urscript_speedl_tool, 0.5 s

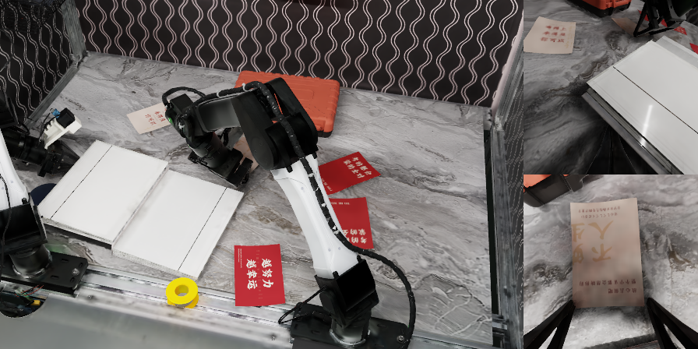R -80 921 968, 24 88 42, 81 5 -58, 93. L -415 914 977, 81 56 17, 33 -20 -92, 0. Camera 938, 0 70 72, 100 0 0

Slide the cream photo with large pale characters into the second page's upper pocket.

speedl(in_tool([0.003, -0.011, 0.004, -0.06, 0.01, 0.04]), a=5) # right
rq_move(0) # right
speedl(in_tool([0.000, 0.000, 0.000, 0.00, 0.00, 0.00]), a=5) # left
rq_move(255) # left
